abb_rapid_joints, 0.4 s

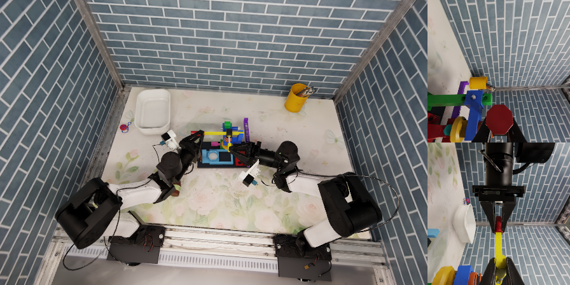R joints 25 93 32 64 -55 -90, 280 -22 213, 17 99 3, -5 -2 100, 12. L joints -38 78 22 57 -14 -88, 330 100 215, 91 -41 1, -2 -2 100, 18. Camera -107 35 911, 51 2 -86, 7 -100 2
T_ROB_R: MoveAbsJ [25.2,93.1,32.0,64.1,-55.4,-90.1], vmax, fine, tool0;
T_ROB_R: g_MoveTo 12.1;
T_ROB_L: MoveAbsJ [-38.0,77.9,21.6,57.2,-13.5,-87.9], vmax, fine, tool0;
T_ROB_L: g_MoveTo 17.5;

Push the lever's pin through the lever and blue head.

T_ROB_R: MoveAbsJ [25.3,93.1,32.0,63.4,-54.7,-89.4], vmax, fine, tool0;
T_ROB_R: g_MoveTo 0.0;
T_ROB_L: g_MoveTo 3.0;
